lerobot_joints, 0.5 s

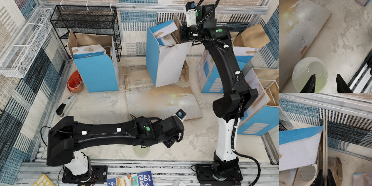R joints 15 121 143 -52 -2 -1, 559 -163 355, 82 24 -51, 27 -96 -1, 6. L joints -77 92 70 -32 -16 -22, 143 -89 144, 39 -48 -79, -76 -65 2, 35. Camera -138 40 861, 56 1 -83, -1 -100 -2
{"right_j1.pos": 14.5, "right_j2.pos": 121.4, "right_j3.pos": 143.1, "right_j4.pos": -51.7, "right_j5.pos": -2.0, "right_j6.pos": -0.6, "right_grip.pos": 7, "left_j1.pos": -76.5, "left_j2.pos": 92.0, "left_j3.pos": 69.5, "left_j4.pos": -31.8, "left_j5.pos": -16.4, "left_j6.pos": -21.8, "left_grip.pos": 38}

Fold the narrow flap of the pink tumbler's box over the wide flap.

{"right_j1.pos": 13.8, "right_j2.pos": 117.9, "right_j3.pos": 132.6, "right_j4.pos": -36.0, "right_j5.pos": 4.7, "right_j6.pos": 3.8, "right_grip.pos": 0, "left_j1.pos": -76.8, "left_j2.pos": 92.8, "left_j3.pos": 69.4, "left_j4.pos": -31.0, "left_j5.pos": -17.4, "left_j6.pos": -22.1, "left_grip.pos": 39}
